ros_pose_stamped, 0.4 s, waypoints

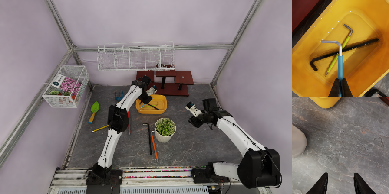R 304 -242 135, 42 27 -87, 61 -79 5, 43. L 483 50 99, 19 -23 -95, -76 -65 1, 6. Camera -109 59 884, 63 0 -78, -1 -100 -1
right_pose: {position: {x: 0.3036, y: -0.2422, z: 0.1353}, orientation: {x: -0.913, y: -0.316, z: -0.251, w: 0.061}}
right_gripper: {position: 0.0434}
left_pose: {position: {x: 0.4832, y: 0.0501, z: 0.0985}, orientation: {x: 0.898, y: -0.412, z: 0.136, w: 0.068}}
left_gripper: {position: 0.0062}

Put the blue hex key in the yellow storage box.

right_pose: {position: {x: 0.2963, y: -0.2469, z: 0.1285}, orientation: {x: -0.918, y: -0.314, z: -0.236, w: 0.065}}
right_gripper: {position: 0.0448}
left_pose: {position: {x: 0.4921, y: 0.0463, z: 0.1096}, orientation: {x: 0.890, y: -0.419, z: 0.163, w: 0.078}}
left_gripper: {position: 0.0000}
